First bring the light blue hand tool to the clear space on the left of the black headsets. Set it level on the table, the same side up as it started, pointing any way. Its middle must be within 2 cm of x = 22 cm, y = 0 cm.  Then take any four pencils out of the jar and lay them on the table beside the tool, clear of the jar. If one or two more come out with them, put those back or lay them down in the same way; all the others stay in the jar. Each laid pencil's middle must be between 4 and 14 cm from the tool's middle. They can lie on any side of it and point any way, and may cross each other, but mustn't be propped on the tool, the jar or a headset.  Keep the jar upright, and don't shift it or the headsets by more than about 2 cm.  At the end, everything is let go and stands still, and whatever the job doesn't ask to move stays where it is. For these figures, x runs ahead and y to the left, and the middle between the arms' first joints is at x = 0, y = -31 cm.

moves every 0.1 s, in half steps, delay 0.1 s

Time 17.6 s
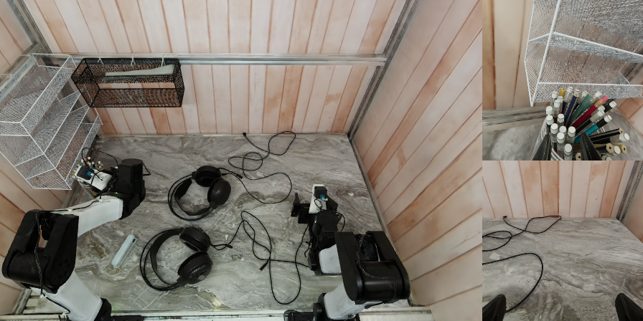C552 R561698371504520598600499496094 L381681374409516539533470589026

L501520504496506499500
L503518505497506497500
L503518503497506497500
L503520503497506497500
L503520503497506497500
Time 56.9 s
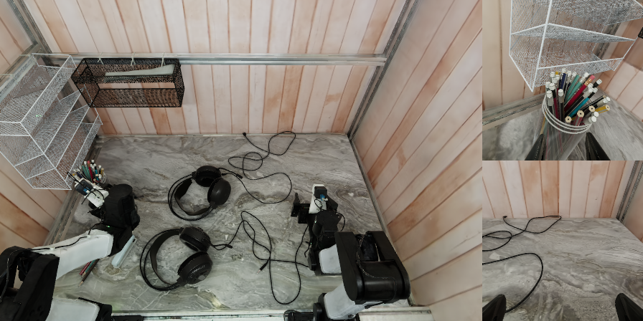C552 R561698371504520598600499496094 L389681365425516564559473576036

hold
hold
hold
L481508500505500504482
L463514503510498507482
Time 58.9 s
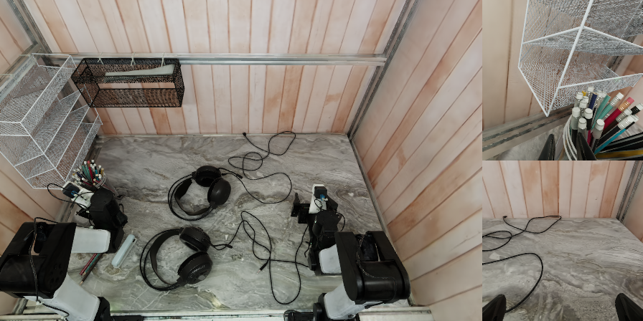C552 R561698371504520598600499496094 L374686368421507561557472577020

L509486519506508500500
L509486519506508500500
L509486519506508500500
L509486519504508499500
L508486515504506499500
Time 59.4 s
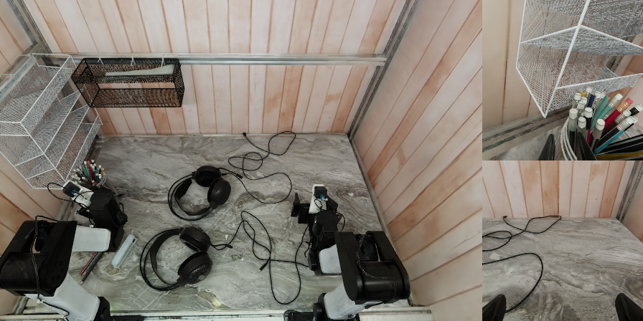C552 R561698371504520598600499496094 L374686369421507562558472577020

L505490510504504499500
L503496503
hold
hold
hold
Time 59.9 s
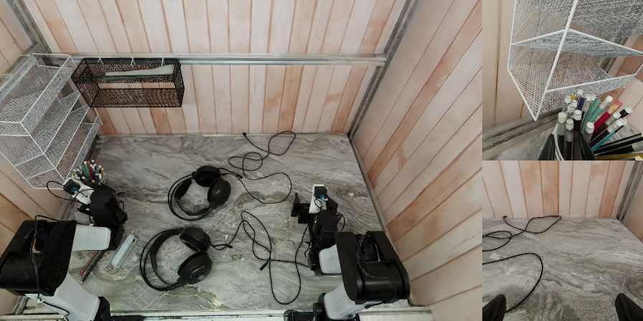C552 R561698371504520598600499496094 L375684371423506564560470575020

L498494499
L499490497
L499490497
L499490497
L499490497
L499490497
L499492497
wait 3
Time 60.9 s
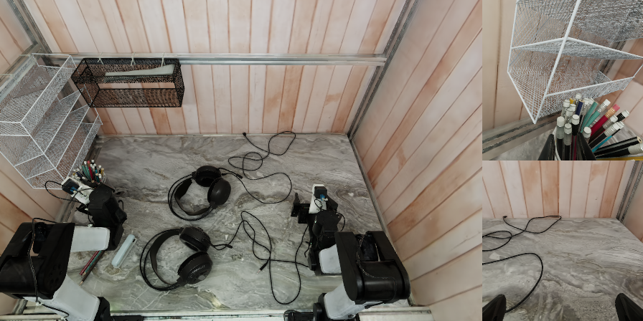C552 R561698371504520598600499496094 L375683370423505564560470574020

hold
hold
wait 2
L501500504490500491494
L504500508479500479494
L500502508483500482500
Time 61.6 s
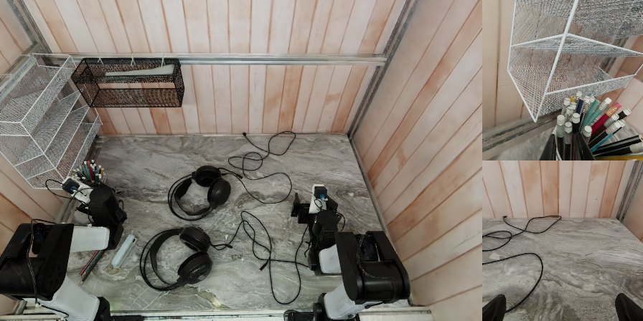C552 R561698371504520598600499496094 L375683371423508564559470575016

L496516505483502486500
L491544501481502494500
L490544505482500497500
L494538505486502498500
L501538504485502500500
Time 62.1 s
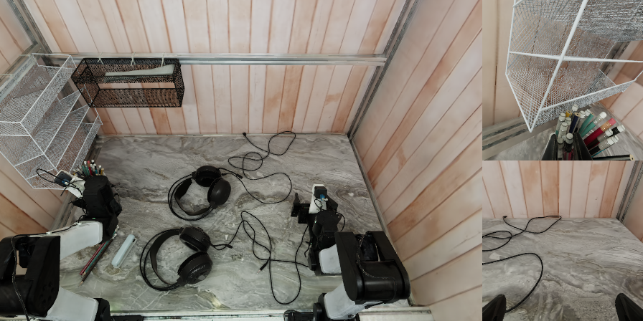C552 R561698371504520598600499496094 L373679372423513563556467576015

L501538503485502500500
L501538503485502500500
L501538503485502500500
L501538503485502500500
L502536501485502500500
